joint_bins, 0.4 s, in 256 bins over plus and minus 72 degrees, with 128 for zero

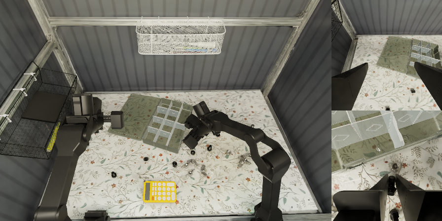R joints 27 114 80 -32 -5 -21, 404 -85 57, 31 26 -91, 74 -66 7, 10. L joints -1 69 74 -45 0 0, 349 297 292, 76 -2 -65, -2 -100 1, 86. Camera -116 66 887, 63 -1 -77, -2 -100 0

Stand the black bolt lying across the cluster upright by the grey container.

123 125 114 155 123 133 8 128 128 128 128 128 128 255
